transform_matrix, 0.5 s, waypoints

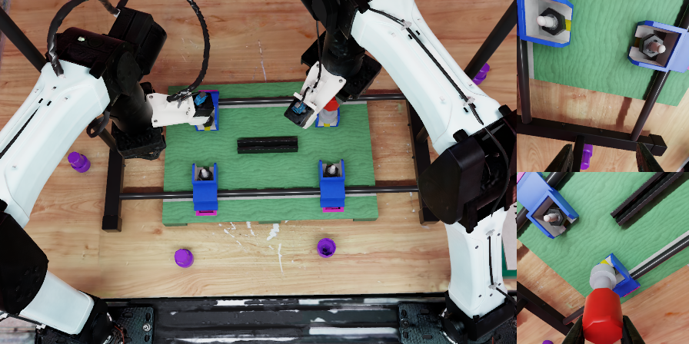R 360 -102 155, -3 0 -100, 65 76 -2, 30. L 294 201 133, 0 0 -100, -97 -23 0, 49. Camera -7 3 846, 32 3 -95, -1 -100 -3
right matrix: -0.761 0.648 -0.031 0.360 0.649 0.761 0.002 -0.102 0.025 -0.019 -1.000 0.155; gripper: 0.030
left matrix: 0.229 -0.973 0.000 0.294 -0.973 -0.229 0.004 0.201 -0.004 -0.001 -1.000 0.133; gripper: 0.049

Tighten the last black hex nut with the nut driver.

right matrix: -0.824 0.566 0.006 0.369 0.566 0.824 -0.003 -0.103 -0.006 0.000 -1.000 0.157; gripper: 0.018
left gripper: 0.050
